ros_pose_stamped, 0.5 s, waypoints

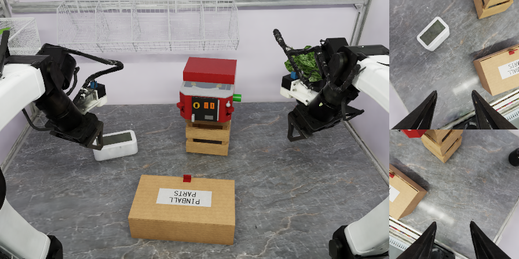R 268 -255 211, 37 21 -91, 49 -87 0, 60. L 277 251 195, 34 -19 -92, -49 -87 0, 60. Camera -357 22 678, 81 -3 -58, -4 -100 0
right_pose: {position: {x: 0.2681, y: -0.2545, z: 0.2106}, orientation: {x: -0.944, y: -0.248, z: -0.209, w: 0.055}}
right_gripper: {position: 0.0596}
left_pose: {position: {x: 0.2774, y: 0.2505, z: 0.1947}, orientation: {x: 0.948, y: -0.248, z: 0.194, w: 0.049}}
left_gripper: {position: 0.0598}

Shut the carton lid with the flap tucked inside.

right_pose: {position: {x: 0.2680, y: -0.2545, z: 0.2106}, orientation: {x: -0.944, y: -0.248, z: -0.210, w: 0.055}}
right_gripper: {position: 0.0600}
left_pose: {position: {x: 0.2702, y: 0.2472, z: 0.2083}, orientation: {x: 0.944, y: -0.253, z: 0.207, w: 0.056}}
